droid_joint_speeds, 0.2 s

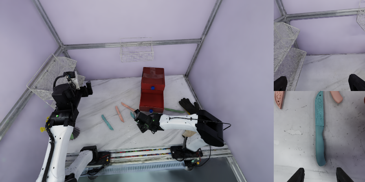R joints 62 87 49 -26 14 25, 190 -27 63, 40 24 -89, 55 -83 2, 46. L joints 2 53 65 -24 -3 3, 325 321 395, 97 8 -21, 7 -100 -7, 90. Camera -126 19 847, 63 -3 -78, -7 -100 -2

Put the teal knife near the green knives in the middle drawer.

[-0.01, 0.00, 0.00, 0.00, -0.01, -0.02, 0.50, 0.00, 0.00, 0.00, 0.00, 0.00, 0.00, 0.00]
